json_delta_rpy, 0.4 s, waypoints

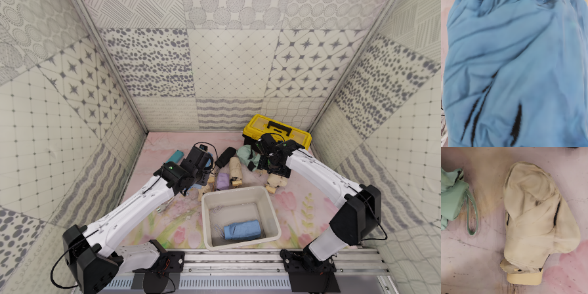R 343 -197 161, 32 -26 -91, -42 -90 11, 89. L 300 145 206, 57 -8 -81, -28 -96 -10, 53. Camera -44 59 800, 63 0 -77, 0 -100 1

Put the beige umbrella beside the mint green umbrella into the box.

{"right": {"position": {"x": 5.1, "y": -20.7, "z": -32.1}, "rotation": {"roll": -3.0, "pitch": -0.6, "yaw": -3.3}, "grip": 0.97}, "left": {"position": {"x": 0.3, "y": -0.2, "z": -1.3}, "rotation": {"roll": 0.1, "pitch": 0.2, "yaw": 0.0}, "grip": 0.13}}
